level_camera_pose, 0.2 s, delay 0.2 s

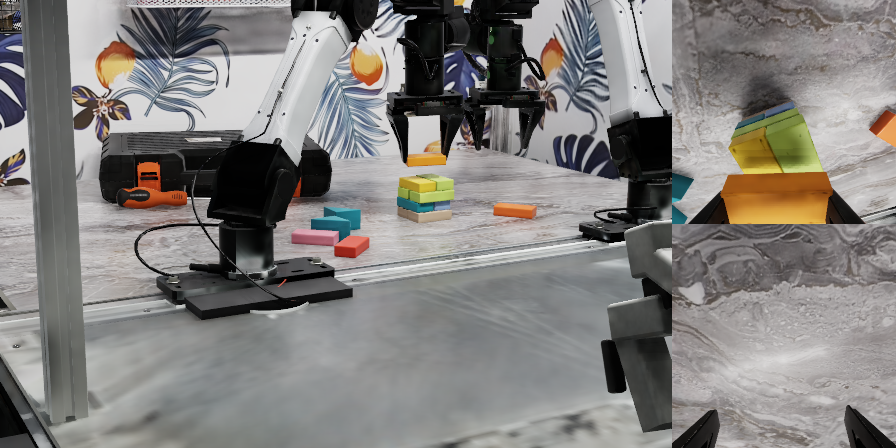R 281 277 1794, 0 100 0, 97 0 23, 81. L 133 261 1581, 3 100 3, 99 -3 14, 58. Camera 360, 0 23 97, 100 0 0
R570569698500600500597500523081 L533565645503600503599497514058

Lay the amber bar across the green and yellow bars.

L532570648501600500589499546047
